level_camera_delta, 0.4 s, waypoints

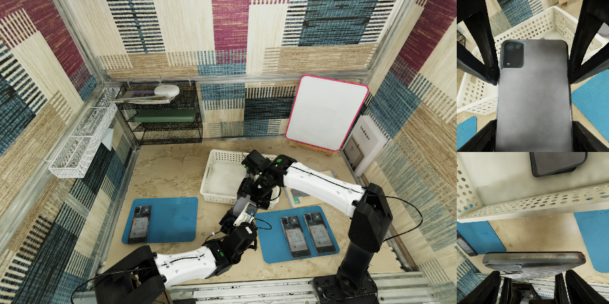R 57 724 377, -36 93 3, 87 34 -35, 73. L 28 754 333, 18 46 87, 86 35 -37, 76. Camera 879, -2 76 65, 100 2 0

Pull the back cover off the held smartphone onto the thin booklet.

R501504500499500499501 L500501500500500501483
